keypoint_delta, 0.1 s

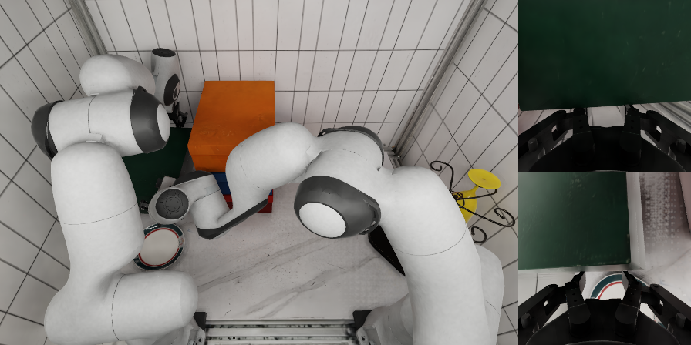R -334 762 468, -42 80 43, 88 48 -3, 55. L -362 709 829, -20 98 6, -98 -20 1, 42. Camera 881, 0 77 64, 100 1 0

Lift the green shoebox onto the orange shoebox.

R512432493496496503506498510 L493459437507503476499500481
